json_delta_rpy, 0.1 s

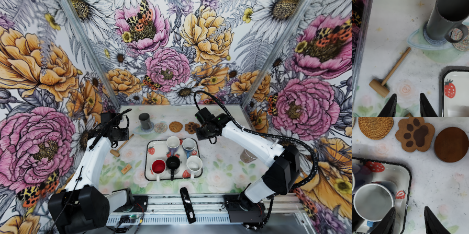R 319 -103 166, 34 8 -94, 21 -98 -1, 41. L 321 360 180, 53 7 -85, 11 -99 -2, 31. Camera -65 58 794, 65 -1 -76, -1 -100 0

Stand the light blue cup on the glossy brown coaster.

{"right": {"position": {"x": -1.3, "y": 7.7, "z": -1.2}, "rotation": {"roll": 0.0, "pitch": 0.5, "yaw": 0.6}, "grip": 0.42}, "left": {"grip": 0.35}}
